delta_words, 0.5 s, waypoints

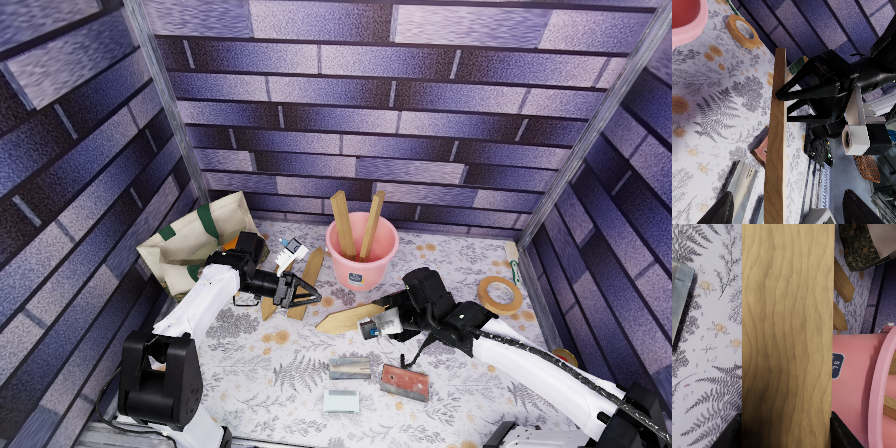R 110 701 392, -53 71 46, -22 -65 73, 48. L -49 647 408, 95 30 -5, 19 -71 -67, 67. Camera 885, 0 71 70, 100 -1 0

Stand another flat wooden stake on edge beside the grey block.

R left 8 up 23 away 7 tipaway 3 tipleft 3 close 18 L right 0 tipaway 0 close 1
